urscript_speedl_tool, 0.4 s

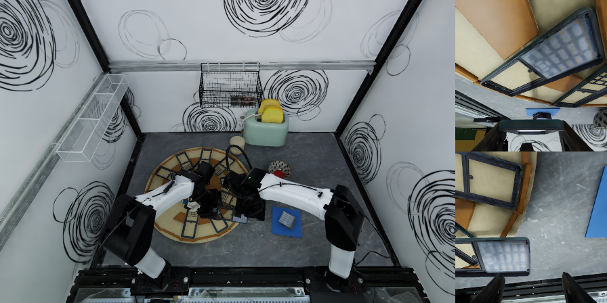R 79 778 324, 0 100 -1, 99 0 -17, 62. L -38 797 351, 46 88 -8, 16 1 99, 54. Camera 885, 0 77 64, 100 0 0

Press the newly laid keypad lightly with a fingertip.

speedl(in_tool([-0.001, 0.000, 0.022, 0.00, 0.00, 0.00]), a=5) # right
rq_move(86) # right
speedl(in_tool([0.000, 0.000, 0.000, 0.00, 0.00, 0.00]), a=5) # left
rq_move(140) # left
